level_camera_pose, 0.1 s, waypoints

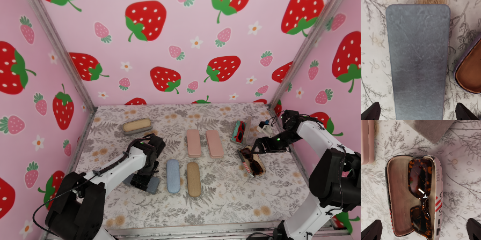R 392 706 418, -35 93 11, 92 32 23, 93. L -142 741 296, -17 98 4, 33 1 95, 84. Camera 805, 1 76 65, 100 -2 0
R598676355465593511592532523093 L465685324483598504533501595084

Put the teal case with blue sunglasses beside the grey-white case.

R598677354466593512592531523094 L465689324484599504532501595084
